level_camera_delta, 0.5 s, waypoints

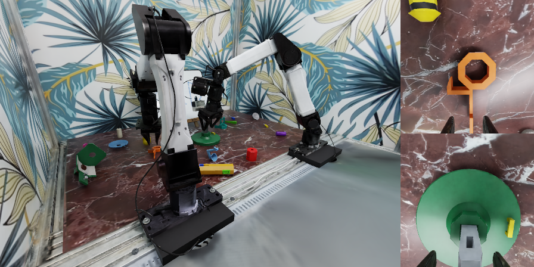R 35 273 783, -17 97 17, 68 -1 73, 52. L -188 289 649, -4 98 17, 99 1 16, 25. Camera 349, 0 36 93, 100 0 0

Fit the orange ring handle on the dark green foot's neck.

R500500500500500500499 L502532501498500499499
